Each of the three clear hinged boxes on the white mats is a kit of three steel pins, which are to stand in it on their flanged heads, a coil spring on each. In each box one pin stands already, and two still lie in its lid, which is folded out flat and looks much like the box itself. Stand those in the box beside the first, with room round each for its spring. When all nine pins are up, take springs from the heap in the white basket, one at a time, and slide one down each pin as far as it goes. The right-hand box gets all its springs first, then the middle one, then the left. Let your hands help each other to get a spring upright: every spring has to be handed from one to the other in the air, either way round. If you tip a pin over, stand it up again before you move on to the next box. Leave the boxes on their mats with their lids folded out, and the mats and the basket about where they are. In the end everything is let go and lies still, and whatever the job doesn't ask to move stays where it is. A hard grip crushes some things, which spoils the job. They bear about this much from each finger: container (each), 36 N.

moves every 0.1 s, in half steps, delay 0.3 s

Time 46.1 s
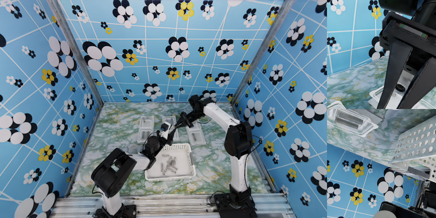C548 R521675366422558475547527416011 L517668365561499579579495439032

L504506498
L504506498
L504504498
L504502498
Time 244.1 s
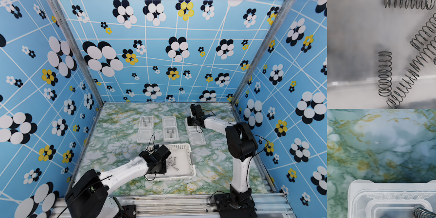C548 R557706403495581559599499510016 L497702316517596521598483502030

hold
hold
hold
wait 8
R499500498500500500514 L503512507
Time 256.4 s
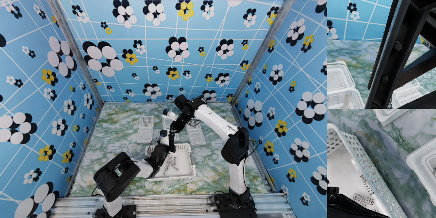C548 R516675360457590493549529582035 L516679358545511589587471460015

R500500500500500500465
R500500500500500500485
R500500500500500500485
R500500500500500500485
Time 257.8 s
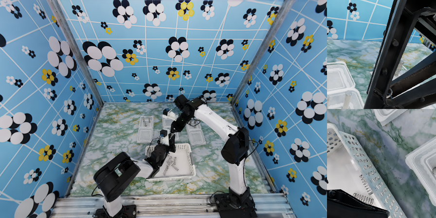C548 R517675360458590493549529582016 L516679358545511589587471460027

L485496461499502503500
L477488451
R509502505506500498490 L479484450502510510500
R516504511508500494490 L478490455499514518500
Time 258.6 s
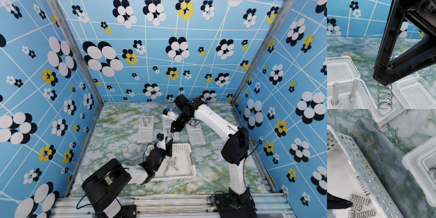C548 R517676362460591496550525583016 L511676350547514587587476457035

R580494559555496476490 L488540462488536558491
R579494562557496475490 L489538464488536558494
R578496564556496474490 L491528465491536554500
R578500564556496474490 L492520466492538552500
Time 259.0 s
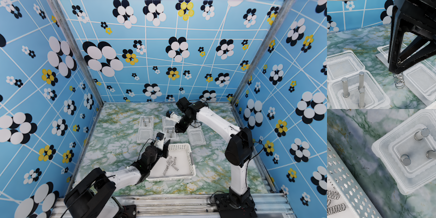C548 R528682366472595511552506585016 L507677347552527581585493447028

R579498566558496473490 L489520465492538552500
R577494567558496473490 L488520466492536552500
R554482555546496480490 L492516471493530538500
R547480554543496484490 L492514471493528534500
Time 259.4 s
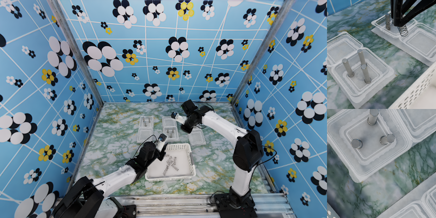C548 R537685372483594529549483585016 L505679345555542572577508437025

R545480548539496485490 L489510474494526531500
R550486539538498486490 L492504475496524530500
R538480532530498489490 L496496480498518520500
R530478529525498493490 L495496483499518518500
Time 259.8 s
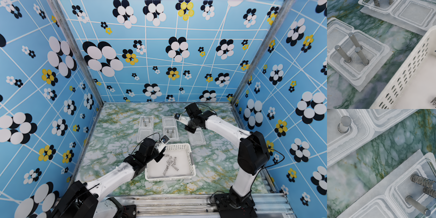C548 R545688379492589546544462581016 L503682342553556563566519427025

R525478526522498495490 L495496483499516518500
R527482521520500496490 L496490486500516515500
R527486517517500495490 L497488488499516513500
R526486515515500495490 L497490488501514513500
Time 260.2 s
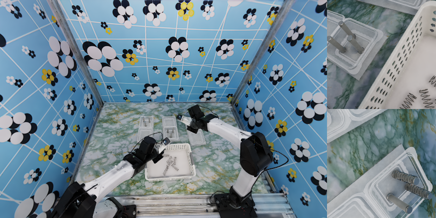C548 R550689383496584554541452577016 L502683340551564558557525422025

R523482512514500498490 L500490489500512509500
R523482512513500499490 L500490489500512509500
R522484510511500500490 L500488489500512511500
R518484507509500500490 L500488491501512508500
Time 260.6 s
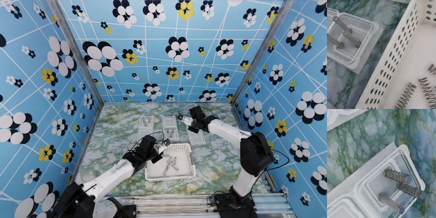C548 R553690385497582558539448576016 L501684339549568554551528419025

R515484504509500500490 L501490493500508504500
R512484502507500501490 L502490495501506502500
R509484500506500499490 L505488496
R509482500506500499490 L506486498
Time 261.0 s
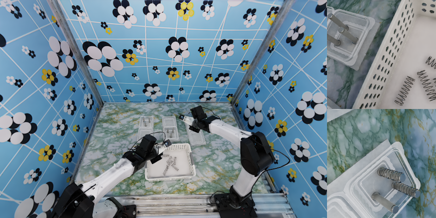C548 R555691387498580559539446574016 L500684338547571552547530417025

R509484500506500499490 L506484499
R509484500506500499490 L506486499
R507488501 L506488498
R504494500 L503494497
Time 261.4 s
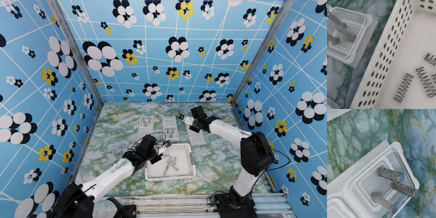C548 R555690387498580560539446574016 L500684338547572552546530416025

L503496497
hold
hold
hold
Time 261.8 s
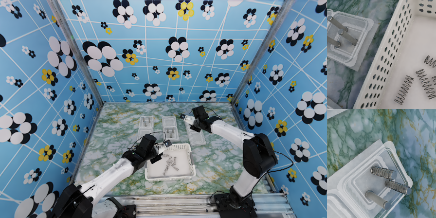C548 R556688387498578562539444573016 L501682338548571552545531416025

hold
L500506500500504504500
L500512500500506509500
L502526499497512519500
L503544497495518528500
R500508504 L498562496493522538500
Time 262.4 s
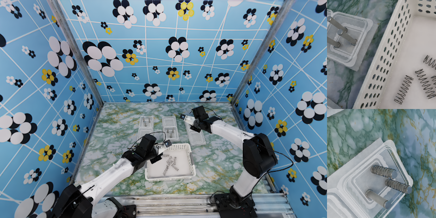C548 R556688387498578562539444573016 L501682338548571551544531416025

R500512509503500501490 L495570493491524545500
R499524518505498502490 L491570493492524547500
R501534523505498502490 L487564495495522544500
R500534526 L485554496495518539500
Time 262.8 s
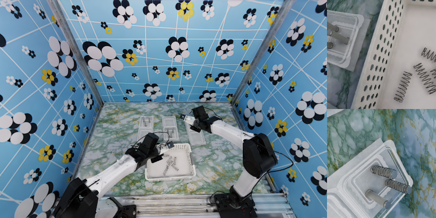C548 R556688387498578562539443573016 L502686338544577546533534412025

R498536525503496501490 L485548496495516535500
R495536519 L488540497497514529500
R497536512 L487540495496512526500
R497534512 L487540495496510526500
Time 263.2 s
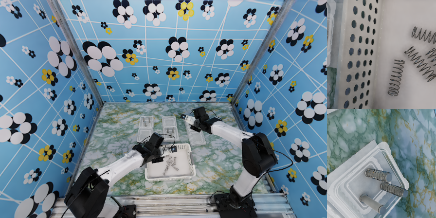C548 R557690390497575566540440570016 L503694338533586539515536408025

R496534511 L488536497496508521500
R497534508 L489534496496506521500
R496534506 L487534495496506521500
R495530504 L489528494496504517500
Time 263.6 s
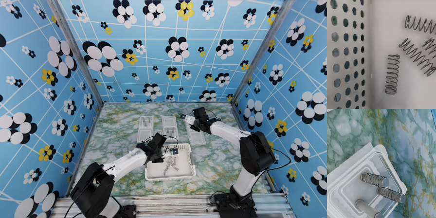C548 R557691392497574567539439569016 L503697338528589537506536407025

R496530502 L487524495496502515500
R496530502 L487520495496500511500
R496530502 L489520496496500511500
R496530500 L489520494495500509500
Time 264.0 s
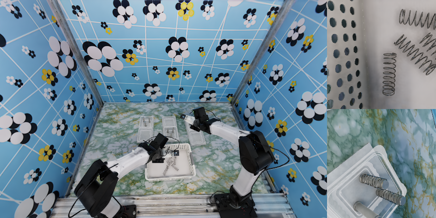C548 R557692392497574567539439569016 L503699338524590536501536407025

R496530500 L489520494495500509500
R497524499 L491518495497500508500
R500514500 L494510496
R500504500 L497506497
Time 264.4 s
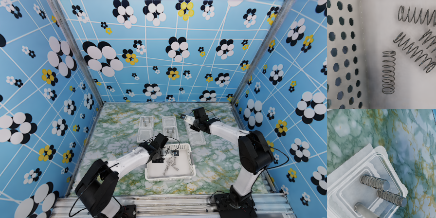C548 R557693392497575567539439569016 L503700338523591535500536407025

L499504498
hold
hold
hold
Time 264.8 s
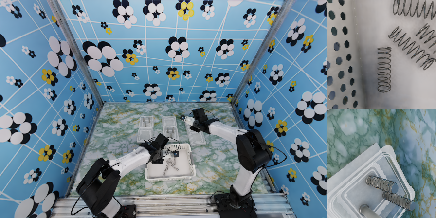C548 R557696392496576565539441571016 L502701337520592534500535406025

R503500501500502500490
R508500503
R512500503500504500490
R515500504500506500490
R513500505501510506490
R511500506500516511490
R509500507500524520490
R508500508500530526490
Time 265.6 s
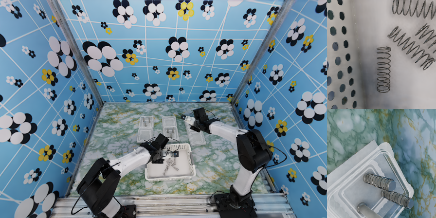C548 R558696393497576565539441570016 L502701337520592534499535406025

R508498508501536532490
R508496508501540537490
R508496508500544539490
R508496508499546542490
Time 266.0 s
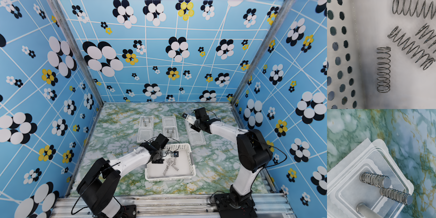C548 R560696394498576565550444566016 L502701337520592534499535406025

R508496508499548542490
R507498506497548543490
R509502505497548543490
R511504504495546544490
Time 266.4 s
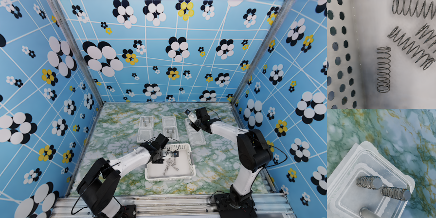C548 R561696395498575566573456552016 L502701337520592534499535406025

R511504506495548544490
R511508504494548542490
R511508504494548542490
R512510503494548542490
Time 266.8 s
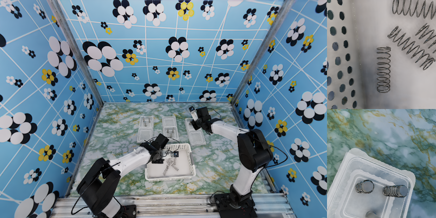C548 R562695395497575566588470538016 L502701337520592534499535406025

R512512503494542535490
R510512502494538531490
R504512500496526521490
R503514501497516512490
